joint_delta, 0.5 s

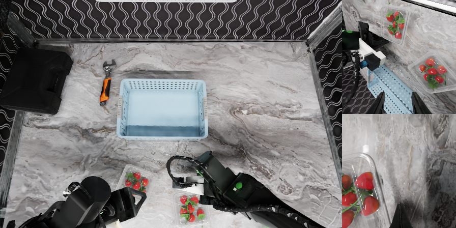R joints 45 90 45 -30 -12 -38, 185 -71 26, 3 33 -94, 100 -9 0, 0. L joints -40 52 44 -47 19 115, 153 107 167, 21 -59 -78, -26 74 -62, 38. Camera 179 29 772, 32 -2 -95, -1 -100 2

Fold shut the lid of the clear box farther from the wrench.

R506480480502501506500 L500500500500500499501
